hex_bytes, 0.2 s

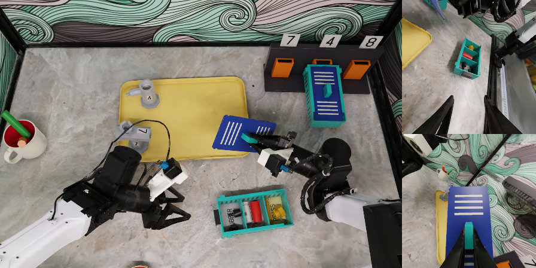R 121 727 333, -88 5 47, 33 -65 68, 12. L -40 779 186, 84 54 -3, 27 -47 -84, 55. Camera 901, 0 90 43, 100 0 0

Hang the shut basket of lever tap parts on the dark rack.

8008008007FC7FA804FFF7A483D89A85582C9936A0
